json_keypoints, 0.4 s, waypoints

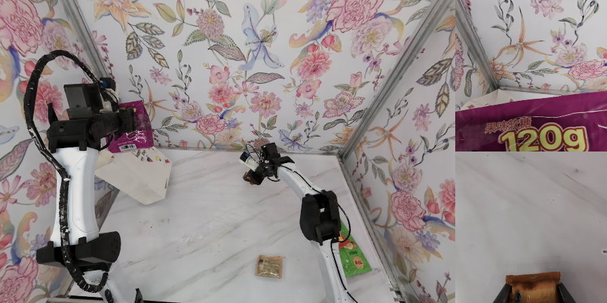R 547 -47 49, 29 56 -77, 87 -49 -2, 35. L 469 375 437, 87 8 -48, 9 -100 0, 57. Camera -44 23 834, 69 3 -72, 5 -100 0
{"right": {"points": [512.0, -114.1, 142.4, 522.8, -33.3, 50.1, 571.1, -60.2, 48.8]}, "left": {"points": [364.0, 365.2, 494.8, 472.2, 336.2, 437.0, 465.4, 413.1, 437.3]}}

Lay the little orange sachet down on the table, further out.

{"right": {"points": [518.8, -114.3, 111.5, 531.9, -33.4, 19.9, 578.0, -59.3, 19.0]}, "left": {"points": [363.5, 365.3, 495.8, 471.3, 337.2, 437.6, 464.9, 411.4, 437.6]}}
